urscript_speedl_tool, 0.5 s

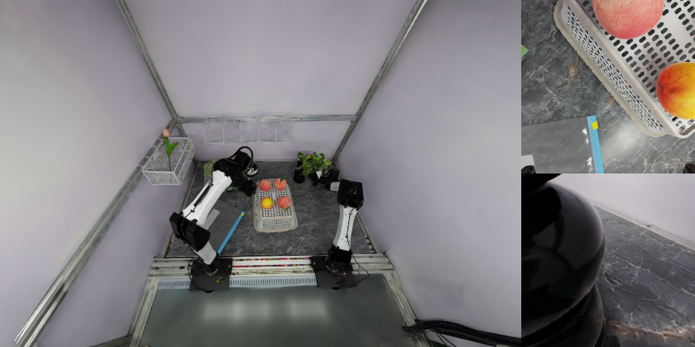R 362 851 695, -75 25 61, 64 2 77, 0. L -69 633 421, 22 95 23, 82 -5 -57, 86. Camera 884, 0 77 64, 100 0 0

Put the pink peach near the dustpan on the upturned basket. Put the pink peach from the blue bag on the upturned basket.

speedl(in_tool([-0.002, 0.000, 0.001, -0.01, -0.01, 0.00]), a=5) # right
rq_move(255) # right
speedl(in_tool([-0.003, -0.001, -0.003, 0.00, 0.00, 0.00]), a=5) # left
rq_move(11) # left
